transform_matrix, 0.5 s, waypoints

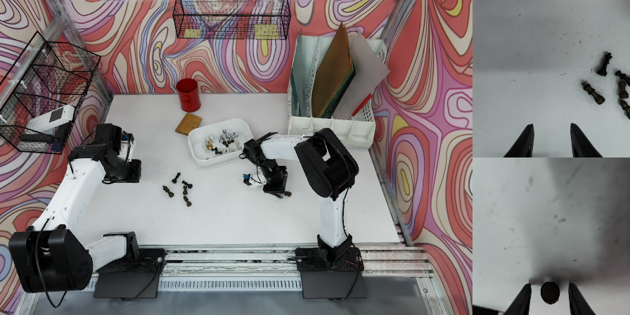R 233 -180 15, -11 -36 -93, 97 -26 -1, 35. L 234 309 136, 33 0 -94, -1 -100 0, 38. Camera -196 -28 879, 56 1 -83, 0 -100 -1
right matrix: 0.235 0.966 -0.109 0.233 0.897 -0.258 -0.358 -0.180 -0.374 -0.014 -0.927 0.015; gripper: 0.035
left matrix: 0.943 -0.013 0.332 0.234 -0.012 -1.000 -0.004 0.309 0.332 0.000 -0.943 0.136; gripper: 0.038

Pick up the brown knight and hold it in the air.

right matrix: 0.262 0.957 -0.123 0.231 0.892 -0.289 -0.348 -0.179 -0.368 -0.019 -0.930 0.019; gripper: 0.001
left gripper: 0.039
